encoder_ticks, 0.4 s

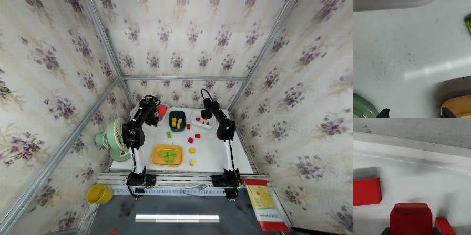R joints 9 145 139 -68 8 19, 545 -230 80, 31 -7 -95, -18 -98 1, 31. L joints -8 116 111 -86 1 10, 374 256 155, 0 -1 -100, -28 -96 1, 43. Camera -148 66 854, 66 -1 -75, 1 -100 2
2147,3694,3625,1276,2139,2261,31,1960,3365,3307,1074,2060,2160,43

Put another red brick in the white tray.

2136,3713,3522,1416,2178,2347,0,1960,3365,3307,1074,2060,2160,43
